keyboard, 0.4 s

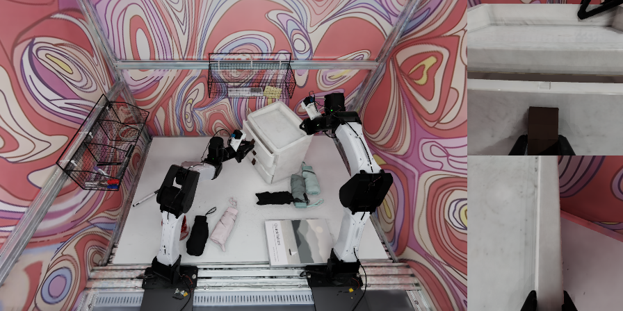R 311 614 679, -31 70 65, 90 0 44, 16. L 75 693 635, 88 5 48, 48 0 -88, 20. Camera 882, 0 77 64, 100 0 0

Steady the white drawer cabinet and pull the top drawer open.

R> r1 x16 L> a49 f2 s24 x20
